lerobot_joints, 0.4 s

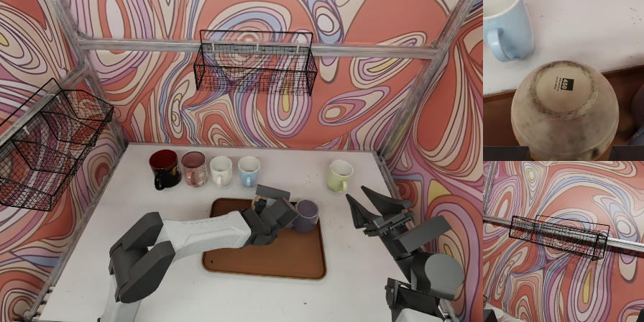R joints -14 42 20 50 -42 6, 289 -257 302, 80 49 35, 44 -87 22, 40. L joints -56 116 85 -23 -36 -31, 335 -49 62, 75 -7 -65, -18 -98 -10, 14. Camera -85 -11 790, 69 5 -72, 6 -100 -1
{"right_j1.pos": -13.8, "right_j2.pos": 42.0, "right_j3.pos": 20.4, "right_j4.pos": 49.7, "right_j5.pos": -41.9, "right_j6.pos": 5.8, "right_grip.pos": 54, "left_j1.pos": -56.1, "left_j2.pos": 116.5, "left_j3.pos": 85.4, "left_j4.pos": -22.9, "left_j5.pos": -35.9, "left_j6.pos": -31.3, "left_grip.pos": 19}

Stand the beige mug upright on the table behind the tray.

{"right_j1.pos": -6.9, "right_j2.pos": 49.1, "right_j3.pos": 22.4, "right_j4.pos": 54.7, "right_j5.pos": -33.2, "right_j6.pos": 17.5, "right_grip.pos": 54, "left_j1.pos": -53.0, "left_j2.pos": 109.0, "left_j3.pos": 88.0, "left_j4.pos": -22.7, "left_j5.pos": -30.3, "left_j6.pos": -31.9, "left_grip.pos": 0}
